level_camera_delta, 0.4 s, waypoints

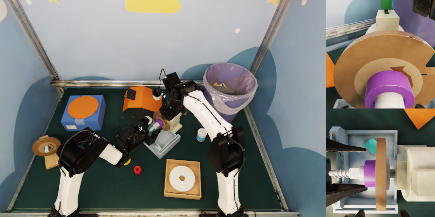R 29 692 542, -27 93 26, 70 1 72, 31. L -27 779 541, 68 9 72, 73 0 -69, 61. Camera 882, 1 76 64, 100 -2 0

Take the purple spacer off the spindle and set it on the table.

R501500499500500500499 L512492502503503498501
